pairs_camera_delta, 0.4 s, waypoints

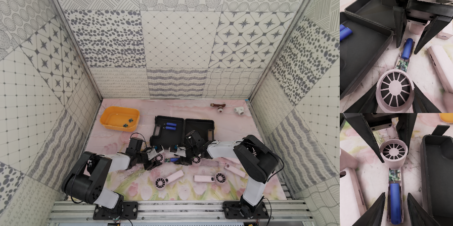R 37 261 899, -71 44 56, 2 -77 64, 43. L -66 261 892, 71 23 67, 34 72 -61, 58. Camera 886, 1 -64 -77

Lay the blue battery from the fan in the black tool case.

R: position x=+0 y=+2 z=+1 rotation rx=-0.3 ry=+0.0 rz=-0.1 grip=-3 | L: rotation rx=+0.1 ry=+0.0 rz=+0.0 grip=-18
